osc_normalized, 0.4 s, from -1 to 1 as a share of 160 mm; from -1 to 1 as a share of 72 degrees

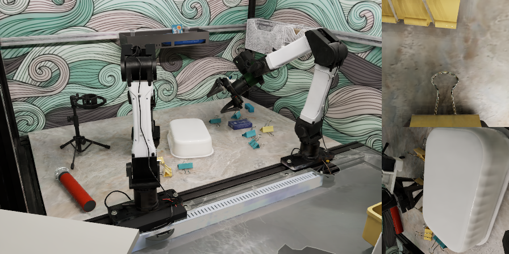R 324 -122 158, 39 68 -62, -9 -64 -76, 89. L 338 170 14, 23 -10 -97, -39 -92 0, 49. Camera -756 567 603, 81 -43 -39, -47 -88 0

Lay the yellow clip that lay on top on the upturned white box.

[-0.164, -0.667, 0.024, -0.346, -0.045, -0.026, -0.58, -0.005, -0.008, 0.190, -0.004, -0.011, 0.001, 0.19]
